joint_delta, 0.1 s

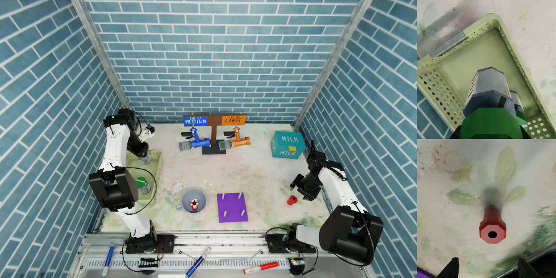R joints -19 74 54 -69 -1 25, 191 -365 109, 2 2 -100, -69 -72 -3, 56. L joints 13 102 104 -83 1 44, 349 379 209, 15 1 -99, -51 -86 -9, 46. Camera -128 61 883, 64 -1 -77, 0 -100 1

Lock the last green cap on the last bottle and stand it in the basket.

R504500493498518498499 L507526511444492507454
